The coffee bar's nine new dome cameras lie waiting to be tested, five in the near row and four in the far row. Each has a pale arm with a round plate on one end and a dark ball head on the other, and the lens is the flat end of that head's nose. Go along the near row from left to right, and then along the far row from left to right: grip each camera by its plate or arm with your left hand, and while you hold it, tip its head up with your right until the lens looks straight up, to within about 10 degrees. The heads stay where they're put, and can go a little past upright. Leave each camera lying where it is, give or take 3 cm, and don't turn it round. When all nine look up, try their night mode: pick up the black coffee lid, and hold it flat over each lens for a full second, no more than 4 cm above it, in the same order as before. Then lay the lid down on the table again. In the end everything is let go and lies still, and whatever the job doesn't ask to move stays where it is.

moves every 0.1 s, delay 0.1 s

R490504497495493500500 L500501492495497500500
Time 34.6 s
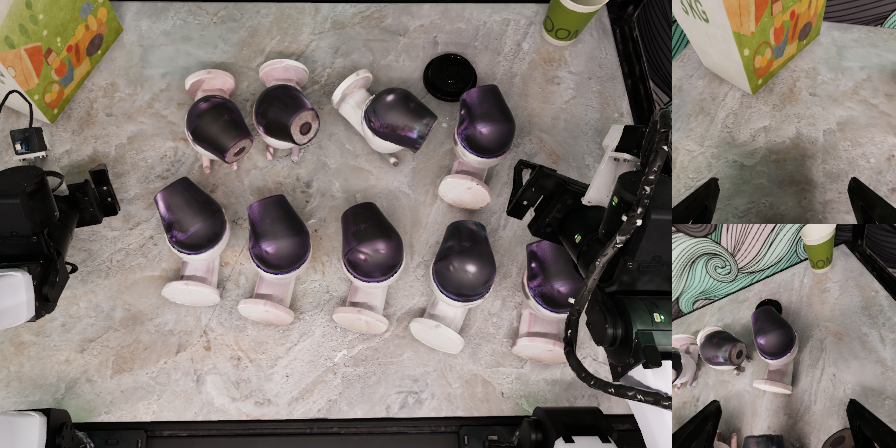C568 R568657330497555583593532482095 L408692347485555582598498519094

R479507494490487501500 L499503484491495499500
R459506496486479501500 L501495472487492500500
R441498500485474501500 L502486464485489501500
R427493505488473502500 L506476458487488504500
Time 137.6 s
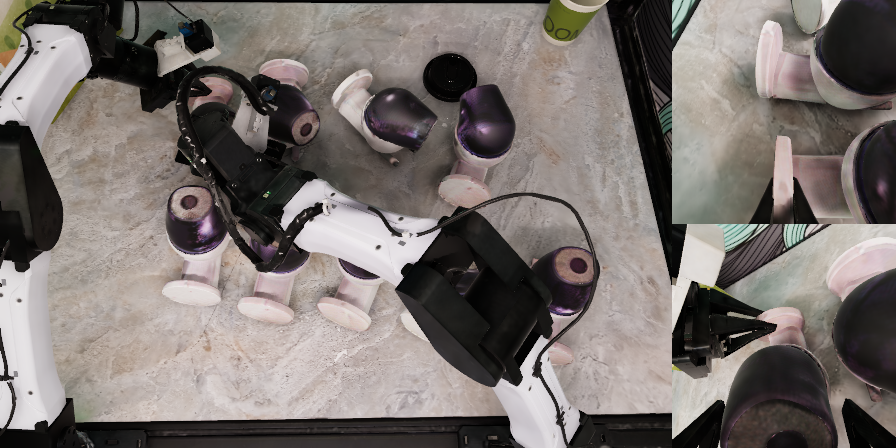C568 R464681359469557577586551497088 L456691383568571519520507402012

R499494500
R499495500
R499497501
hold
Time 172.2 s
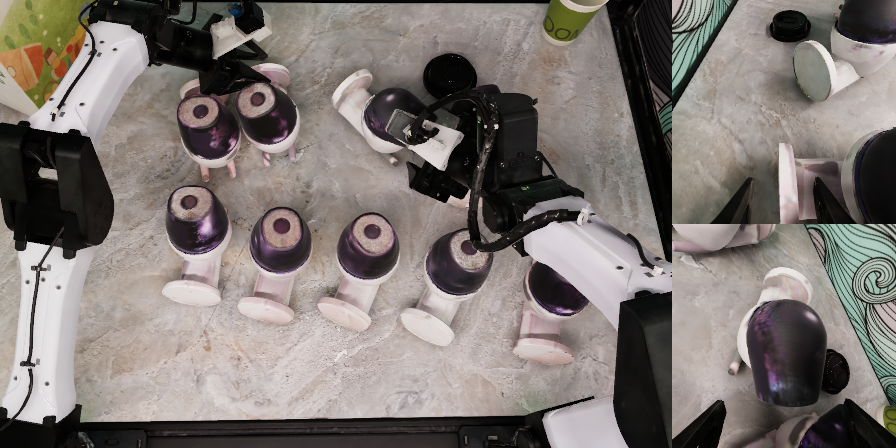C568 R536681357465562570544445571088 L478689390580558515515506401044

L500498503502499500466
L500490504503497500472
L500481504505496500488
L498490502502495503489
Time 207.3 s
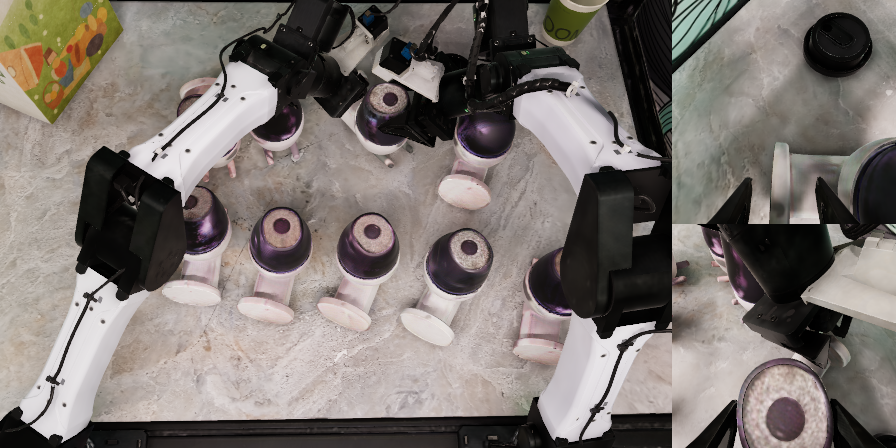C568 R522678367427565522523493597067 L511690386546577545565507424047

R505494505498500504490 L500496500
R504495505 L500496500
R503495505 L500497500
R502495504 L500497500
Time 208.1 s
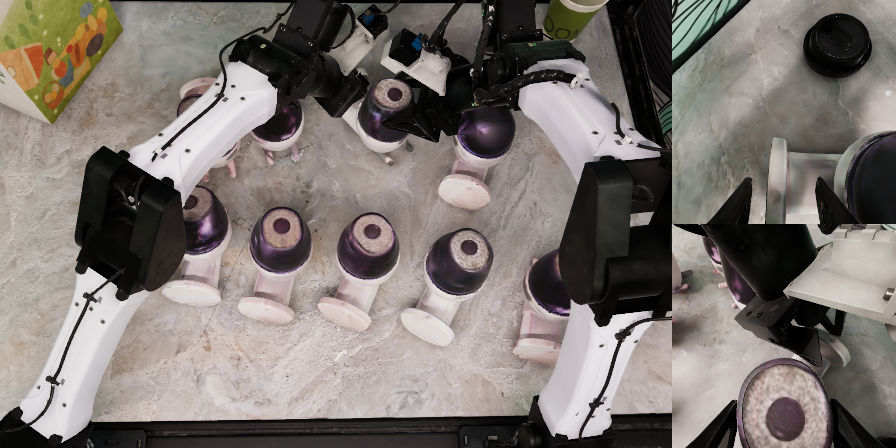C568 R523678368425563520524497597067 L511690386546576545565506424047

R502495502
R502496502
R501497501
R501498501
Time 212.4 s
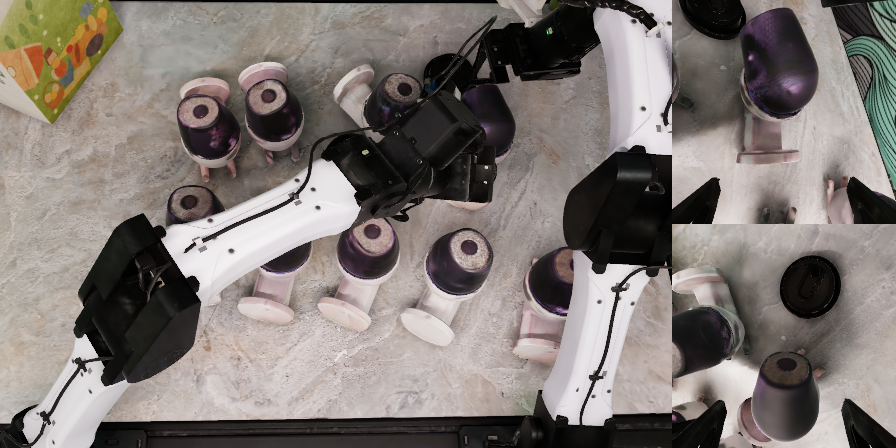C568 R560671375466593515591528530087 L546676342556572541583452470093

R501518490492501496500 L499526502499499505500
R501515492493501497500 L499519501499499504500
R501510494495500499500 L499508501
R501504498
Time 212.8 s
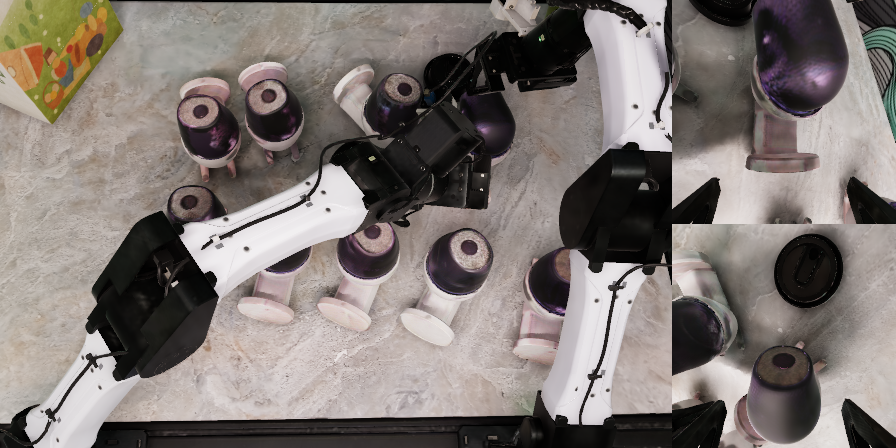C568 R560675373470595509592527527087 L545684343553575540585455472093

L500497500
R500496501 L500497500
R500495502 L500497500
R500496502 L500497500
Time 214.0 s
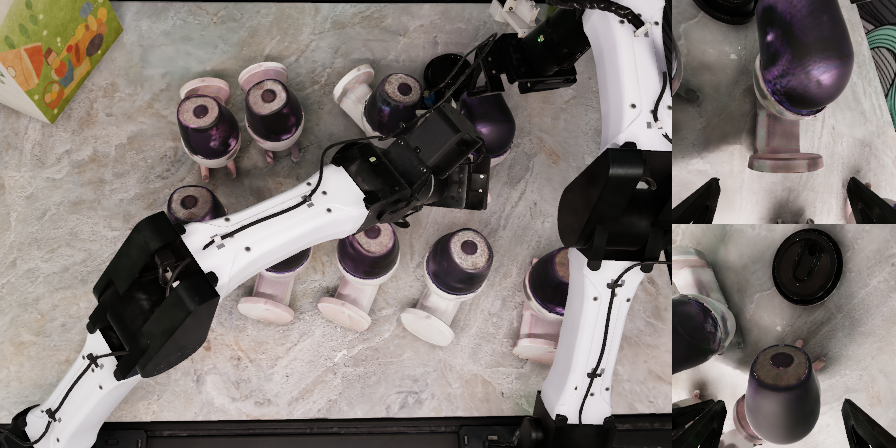C568 R560675373470595509593527527087 L545684343552575541585456472093

R496502505504498503500 L507502503501500498500
R493504511509496505500 L514507505502501497500
R492511510508497503500 L517517505
R493508509507499501500 L518527504501501499500
R494502508506500500500 L514531501499500501500
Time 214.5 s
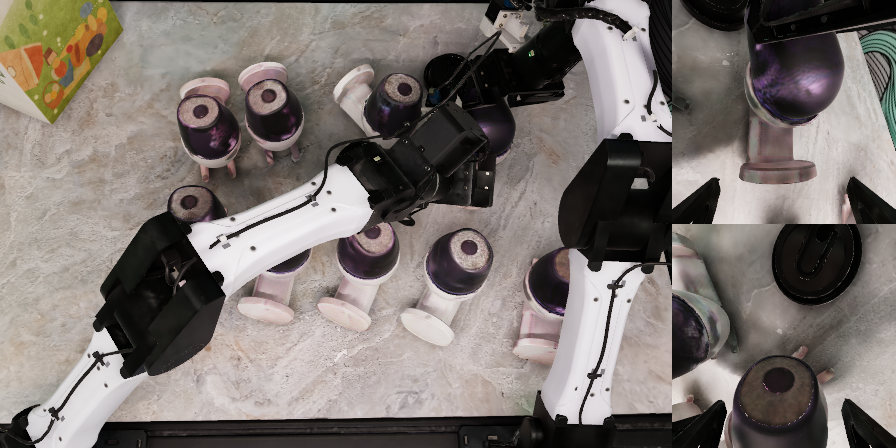C568 R559684372467594505591531527087 L548685344554574541584455471093

R494500504504500500500 L512528501
R494495502504500500500 L508516502
R495492502504500500500 L505507503
R497487503504500499500 L504501504
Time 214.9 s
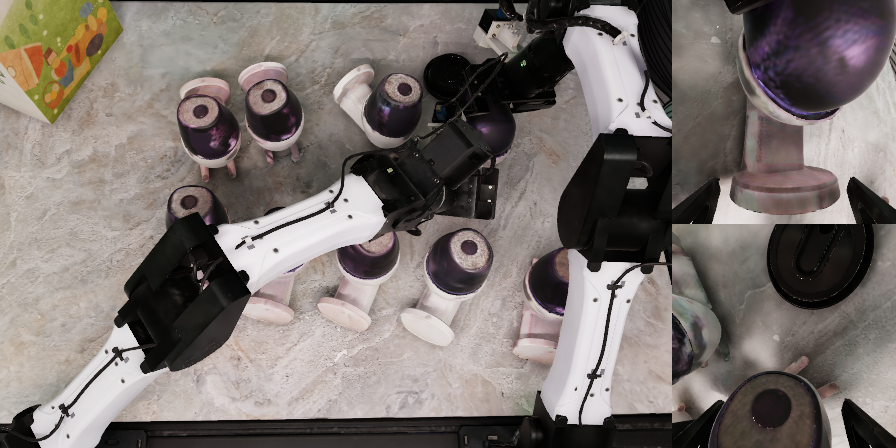C568 R558689372466594504591532528087 L550693343552576539585456472093

R498484503505500499500 L504501504
R498484503505500499500 L503501504
R498484503505500499500 L503501504
R498486503504500499500 L503502503
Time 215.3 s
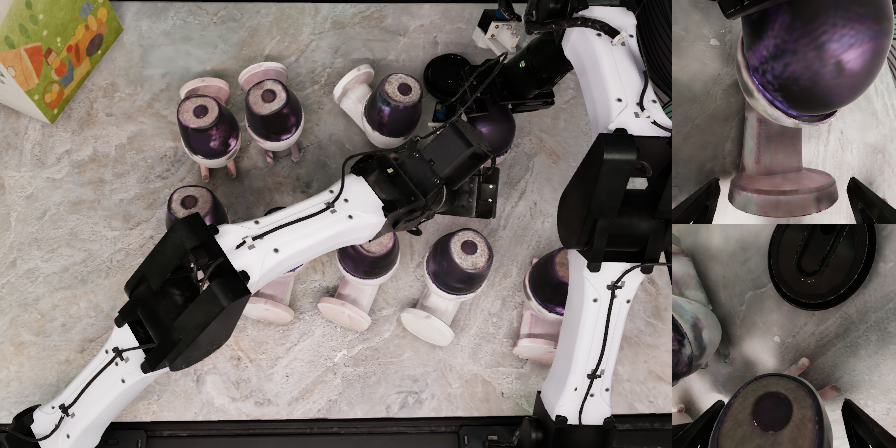C568 R557688372466594505591531528087 L551693344553575540585456472093

R499490502 L502503502
R500496501 L501504501
L500503500
R502500501
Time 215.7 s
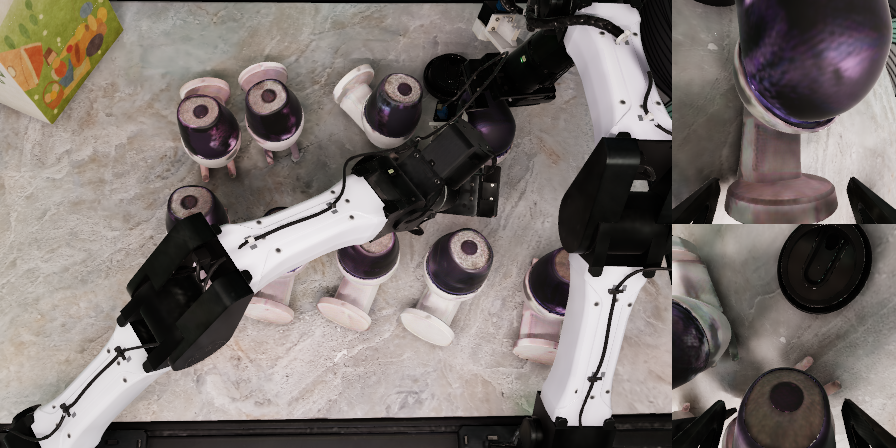C568 R557685373466594508591530529087 L551693344553574541585455472093

hold
hold
hold
R500499504501500500461 L500501500500500500467
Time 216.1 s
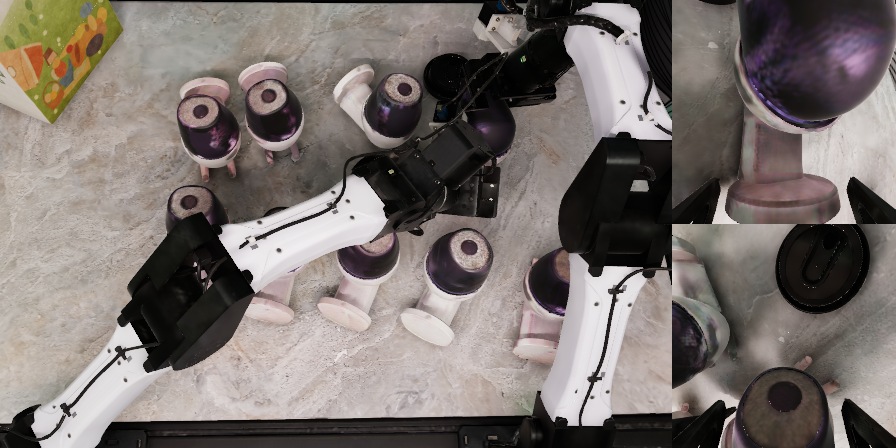C568 R557685373467594508591530529087 L551694344553574541585455472093

R499500506501499499461 L500503500500500500467
R499490514512496501481 L500503500500500500483
R498480522523492504484 L499504499499501501485
R495473522537486508484 L499505498499501501485
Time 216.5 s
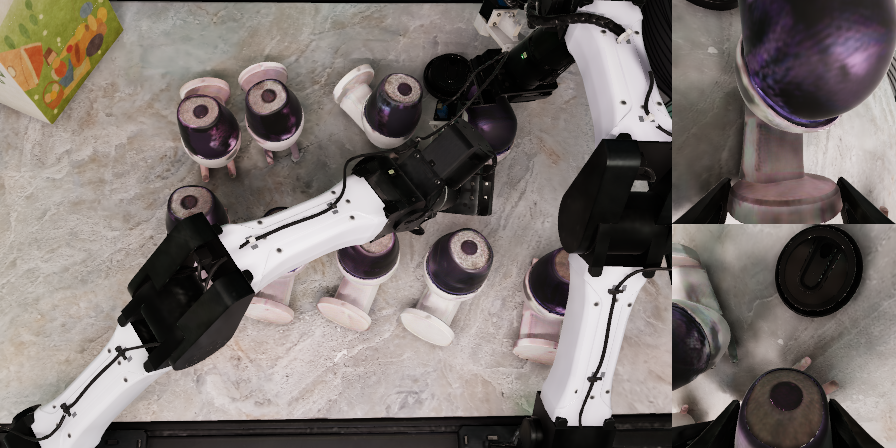C568 R557684374467594512591528531066 L551694345553574542585455473076

R493462523549481512484 L499502497499502501485
R491457516556476516490 L499503497
R490454510559472519490 L499503497
R490456503560470523490 L498504497
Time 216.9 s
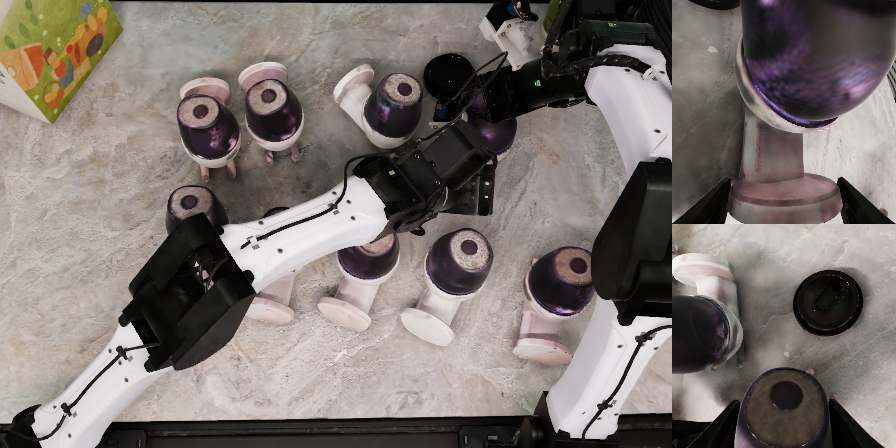C568 R556681372455582535583524551066 L552693345553573542585454472076

R491456497560468526490 L498504497
R495464493556469529490 L498503498
R499471489553470531490 L498503499
R501478488543474528490 L498502499
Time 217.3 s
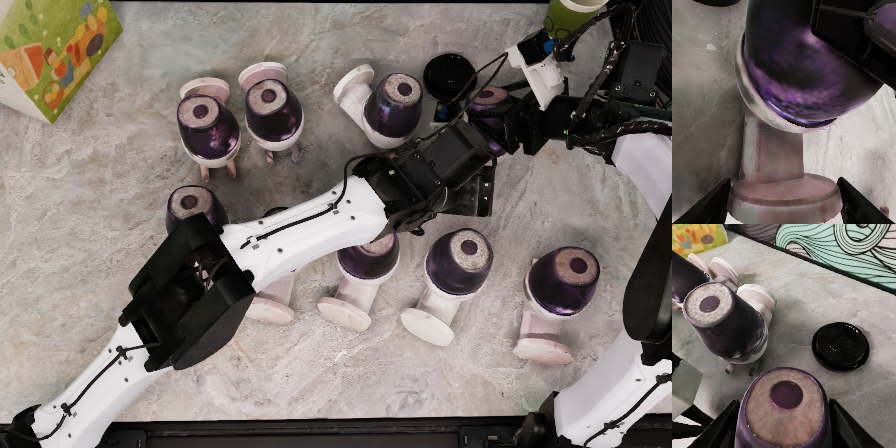C568 R557677368429548551565516575066 L552694345553574542585455472076

R502484488535477525490 L499502498
R500492490522484518490 L499502498
R500499491512490513490 L500502497
R499500492506493507490 L500502497
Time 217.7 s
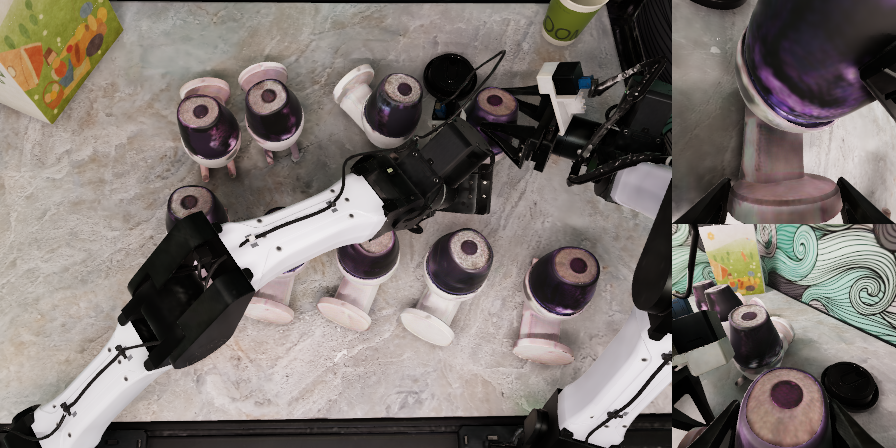C568 R559676365414515549550507586066 L551694345553574542585455472076

R498500493504494505490 L500502497
R498500494503495504490 L500502497
R498500494502495503490 L500502497
R498500494502495503490 L500502497
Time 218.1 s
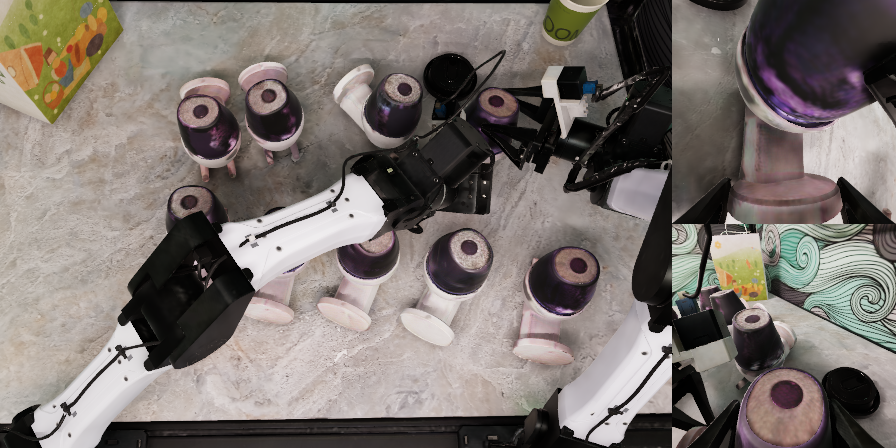C568 R559676365413512548549507587066 L551694345553574542585455472076

R498500494502495503490 L500502497
R498500494502495503490 L500502497
R498500494501496502490 L500502497
R498500495500497501490 L500502497
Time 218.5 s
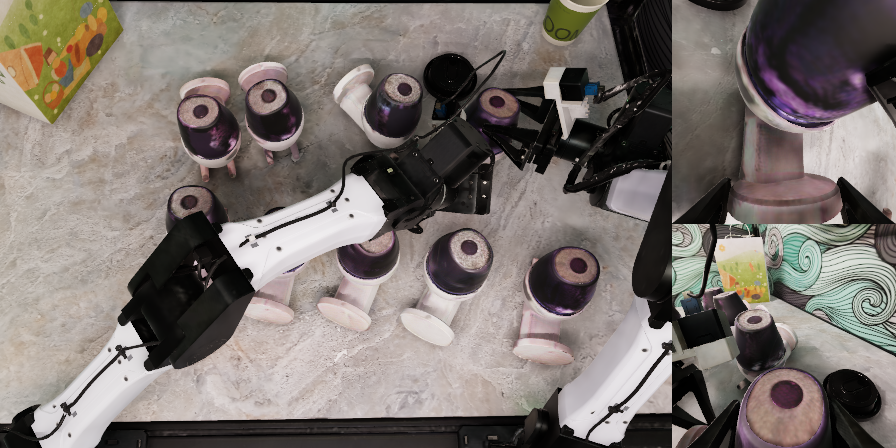C568 R559676365412510547547506588066 L551694345553574542585455472076

R498500496 L500502497
R498501497 L499502498
R498501497 L499502499
R498500498 L499502499
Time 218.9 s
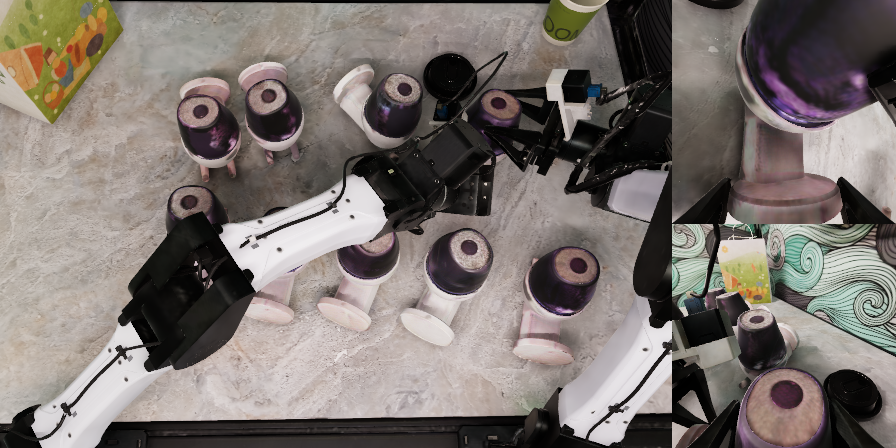C568 R559676364412509546547506588066 L551694345553574542585455471076

R498501498 L499502499
R498501498 L499502499
R498500498 L499502499
R498500499 L499502500
R498500499 L499502500
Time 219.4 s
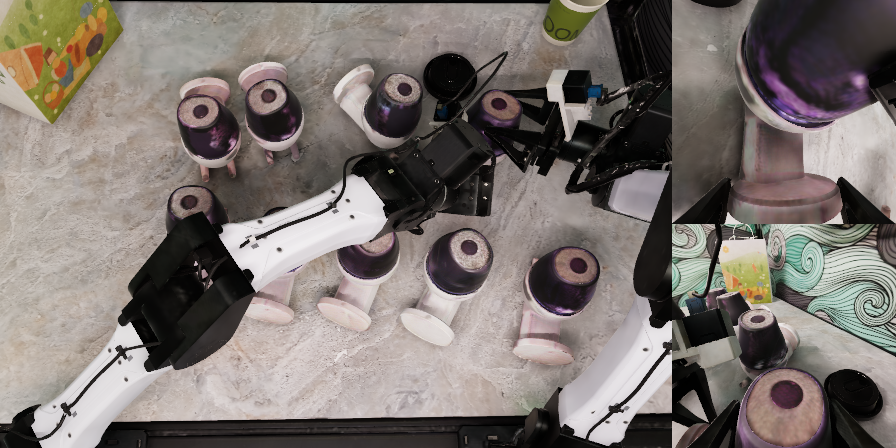C568 R559676364412509546546506588066 L551694345553574541585455471076

R498500499
R498500499
R498500499
R499499500500499500527 L499501499
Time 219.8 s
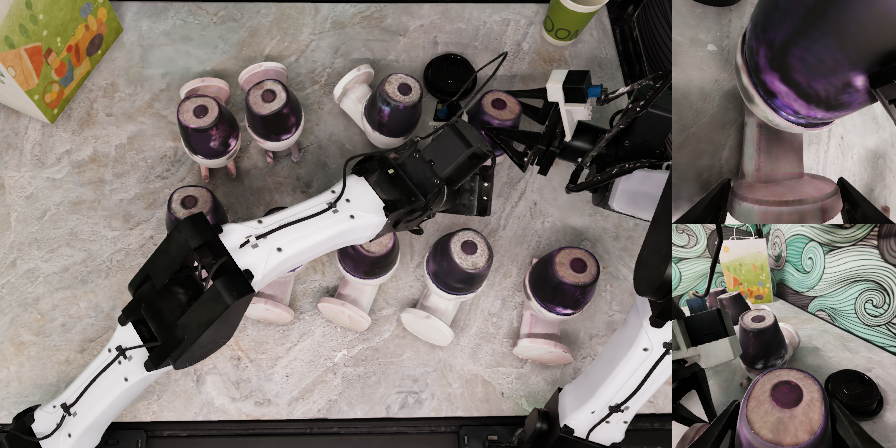C568 R559676364411510545546506589066 L551694345553574541585455471076

R501497500501499499527 L499501497498501501490
R502492501501500499519 L499501498499501501518
R508487507503504497500 L500499499499501500518
R510482507503505496500 L500499500500500500514
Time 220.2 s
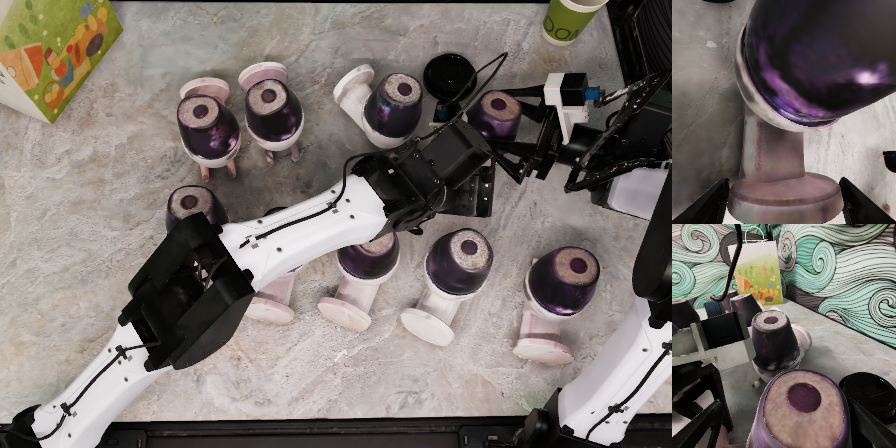C568 R557675361409508540541510591091 L551695343553576539585455471086

R513479508504506496500 L503493506503499498500
R515475511503507496500 L502475514506497494500
R516475513502508496500 L501459519508496492500
R515475519498509494500 L499446523510496490500
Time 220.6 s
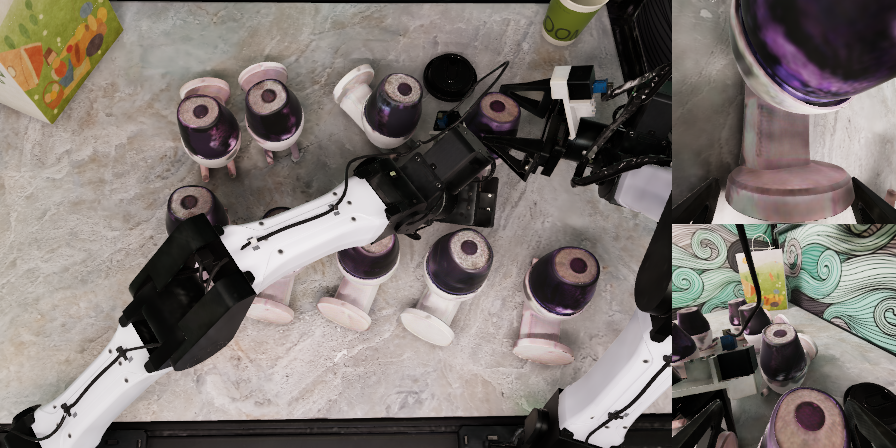C568 R557669360408507538538510592091 L550696341552578535585456471093

R515476523496511492500 L497433525511495488500
R514483531492512490500 L489417528513495488500
R513494536489514488500 L482406529514495488500
R510502543488514486500 L472403524513496490500
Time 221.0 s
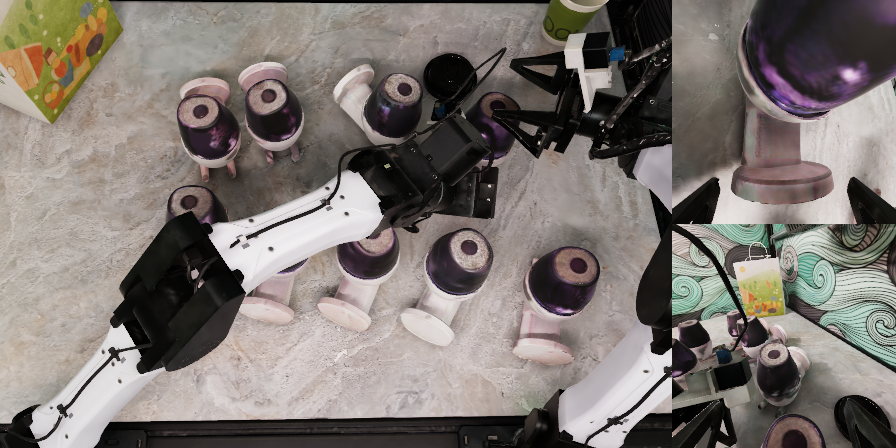C568 R558659364408509539540512591091 L549689343554576537584454472093

R507507547488513484500 L465407518511497493500
R507517552489512484500 L452414511512495497500
R509526552489511484500 L442419506514494499500
R509534550490511484500 L427430497516492501500
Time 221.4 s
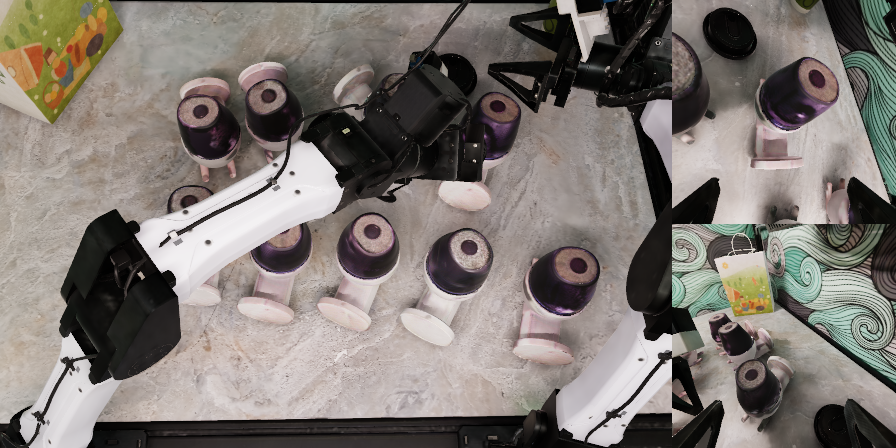C568 R556652376411519541544512589091 L539668346555571543583453471093

R508537549491510483500 L419434494518490502500
R507539546493509482500 L410445489518490504500
R507540545495507481500 L408451487517491505500
R507545541497506480500 L404460483516492507500
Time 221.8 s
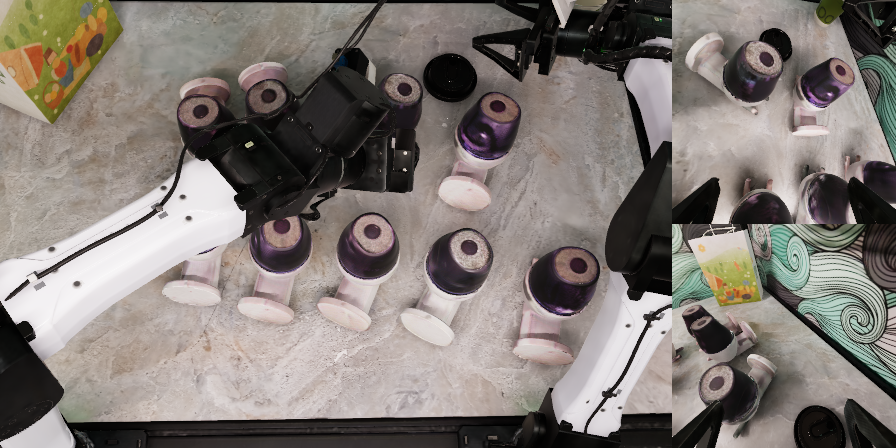C568 R552657390414531540546512588091 L509656336546572552589462473093

R507550539498505479500 L402465481514493508500
R507555532499504479500 L402469477513494509500
R507556528502502478500 L402471475511495510500
R508555520503501478500 L405473473510496511500
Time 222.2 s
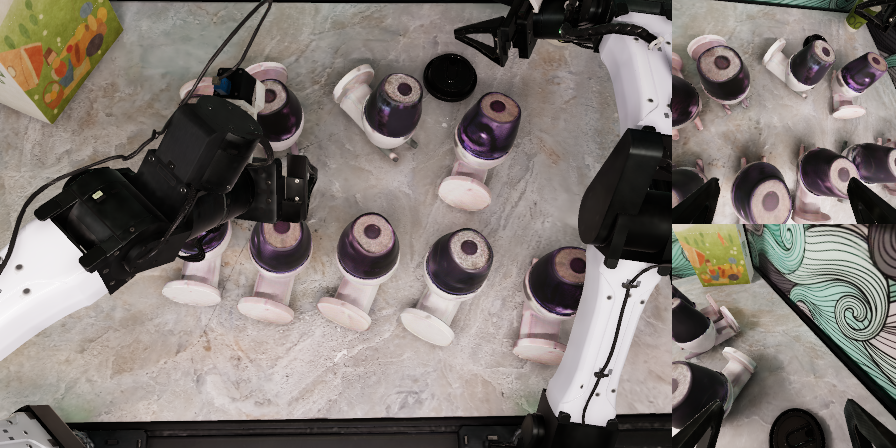C568 R549664397417539538544506590091 L482650327539572558592470475093

R510552517505500479500 L407475471509498512500
R511549513504501480500 L411474470509499512500
R512547512504501482500 L414472470509499513500
R515540512504503485500 L420471475510497514500
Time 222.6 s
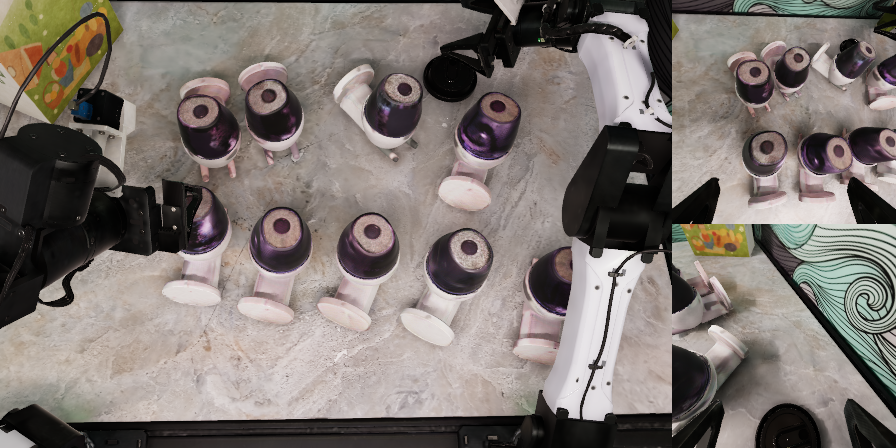C568 R546675398420548535538496592091 L448641317526571566597482481093

R518535512504504487500 L425472479510496516500
R519535511501505489500 L442471489510494514500
R519534511500506490500 L455468496512493512500
R518530511500506491500 L476472500511497508500
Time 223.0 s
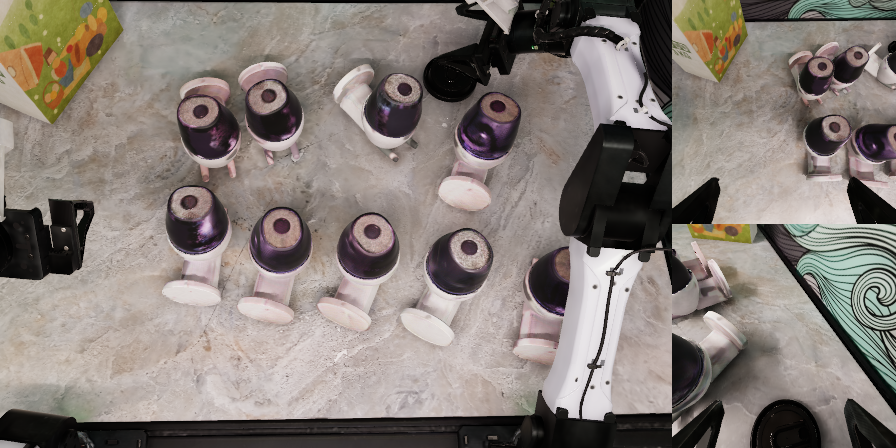C568 R546678398421550534536494593091 L427638312511572569599493491093

R518530511500506492500 L487476502510499505500
R518527512500506492500 L494477503510500504500
R518525513500506492500 L496477503510500503500
R518525512500506492500 L495476504511499502500
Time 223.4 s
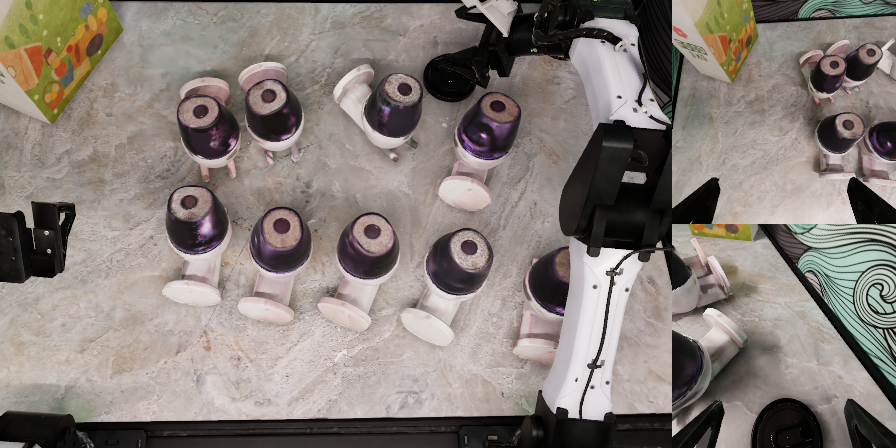C568 R546679398421550534536494593091 L424637311508572569600498491093

R518525512500506492500 L494476504511498502500
R516522512500506492500 L496479504510499502500
R513515509501505493500 L496484505508499501500
R511506507501504495500 L497491505505499501500
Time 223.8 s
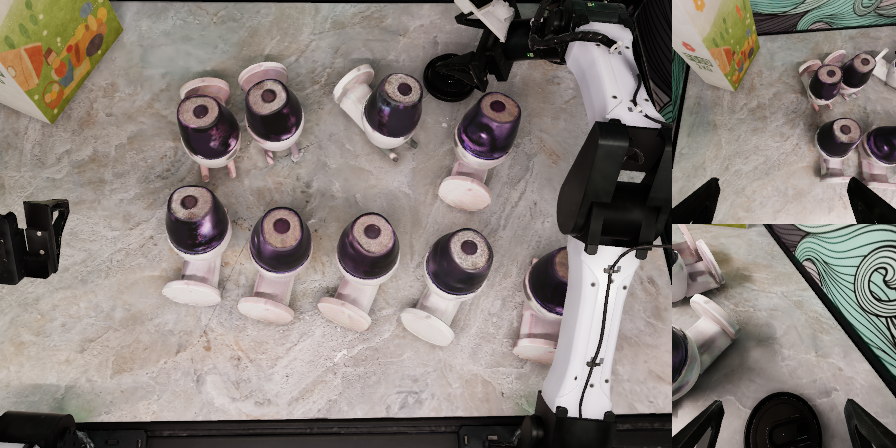C568 R547684399423554535538493592091 L424633311508568573600499490093

R508500505502502497500 L498496504
R504499502 L499498502
R501498501
R498497500
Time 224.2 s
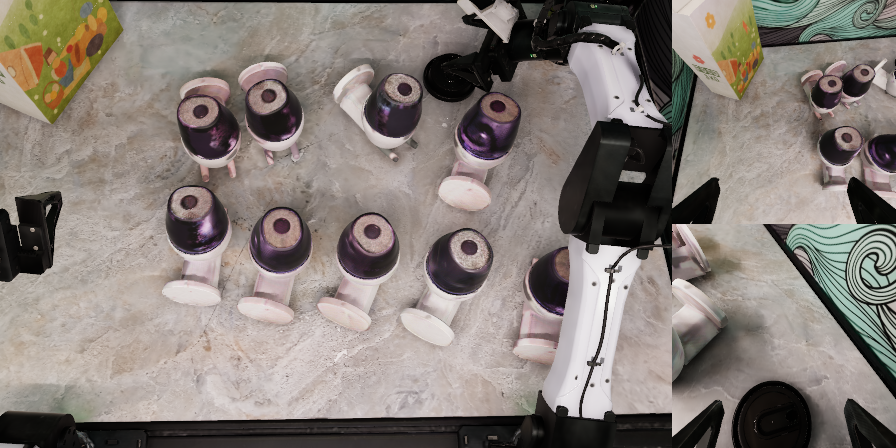C568 R550686401427556538540491591091 L423631312507564576600500491093

R498497500
R498498499
R498498499
R498499499
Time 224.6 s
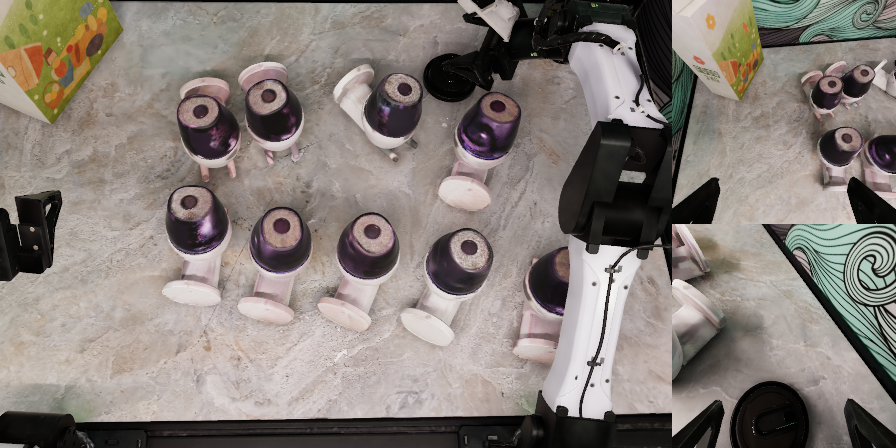C568 R550685401427556538540490591091 L423631312507564576600500491093

R498500499
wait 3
R501512498497500501500
R502525497494500501500
R500535495492500501500
R498540494491500501500
R498533493492500501500
R499526494494500501500
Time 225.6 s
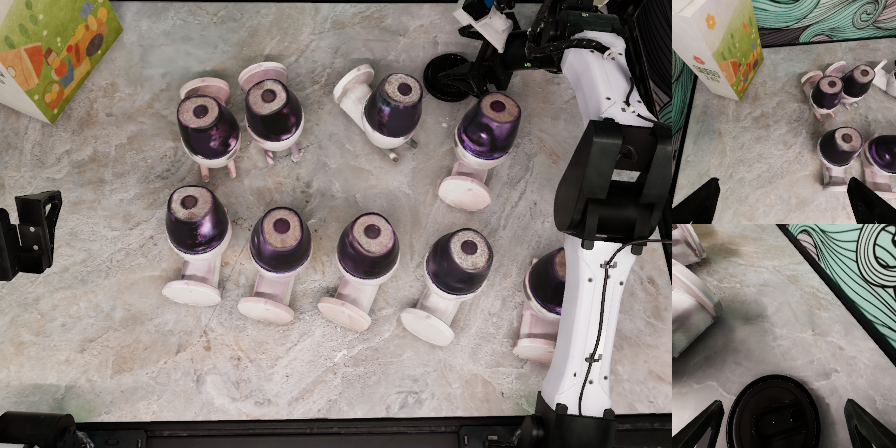C568 R550694400426558535540495592091 L423631312507564576600500491093

R500519495495500501500
R500516495496500501500
R499512495496500501500
R499509496497500501500
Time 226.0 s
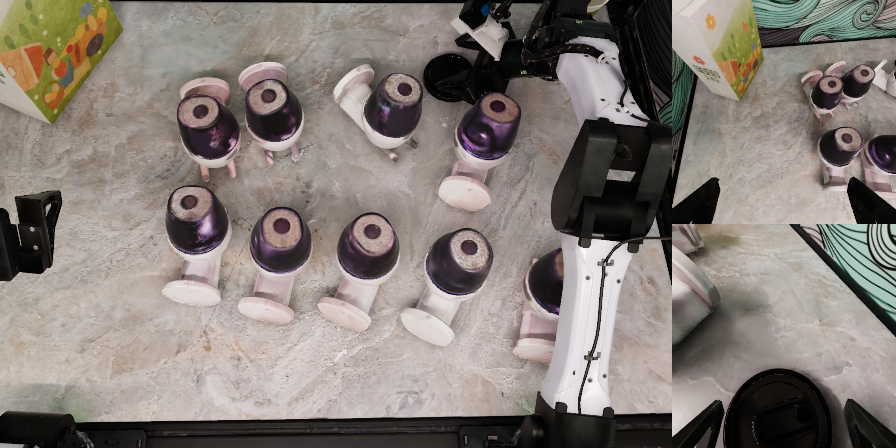C568 R550698400426558533540498592091 L423631312507564576600500491093

R499507496
R499507496
R499507496
R499507496
R499507496
R499507496
R499506497
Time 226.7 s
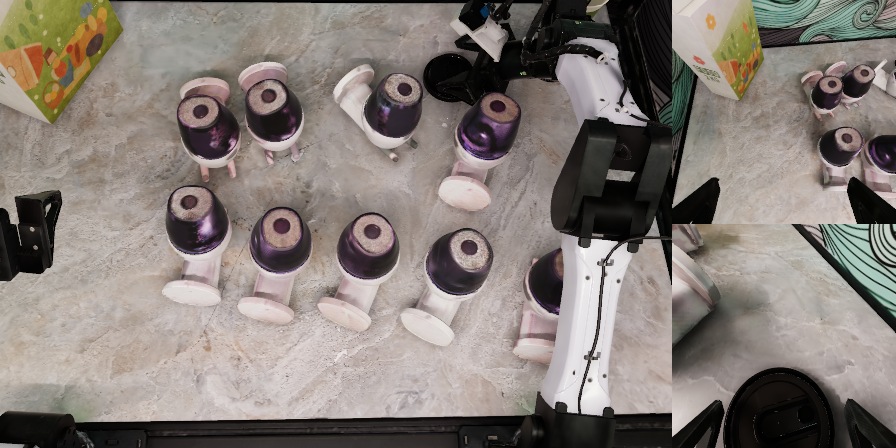C568 R550699400426559533540499592091 L423631312507564576600500491093

R499504498
hold
hold
R500498500
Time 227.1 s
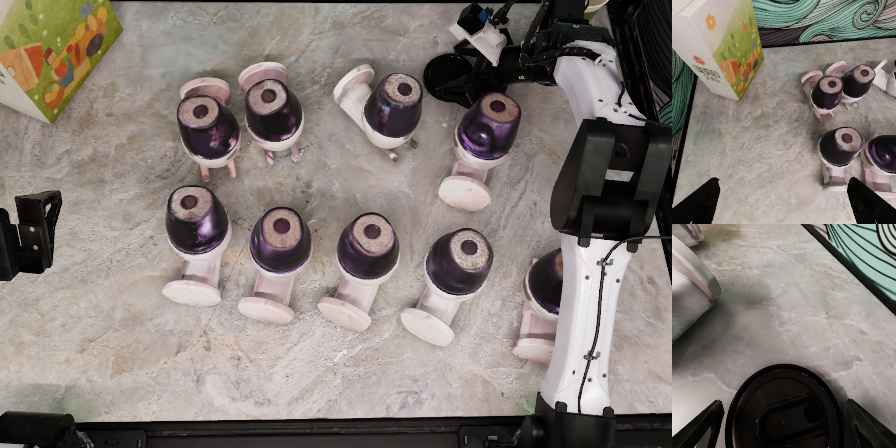C568 R550701399426559532540501592091 L423631312507564576600500491093

R500498501
R500498501
R500498501
R500498501
R500498501
R500498501
R500498501
R500498501500500500495
R500498501500500500495
R500498501501500500493
R500498501501500500493
